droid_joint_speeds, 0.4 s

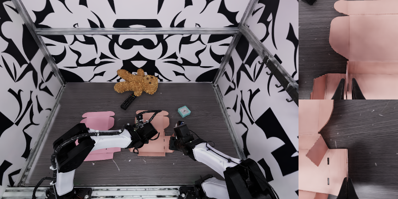R joints 23 70 25 -15 2 27, 249 -204 43, 47 17 -86, -3 -98 -20, 1. L joints -59 113 71 -24 -31 -49, 300 -12 47, 60 1 -80, -3 -100 -3, 14. Camera -120 -52 878, 63 -2 -78, -1 -100 1

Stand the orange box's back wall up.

[0.00, 0.00, -0.01, 0.00, 0.00, 0.00, 1.00, 0.11, 0.08, 0.27, -0.40, 0.33, 0.01, 0.85]
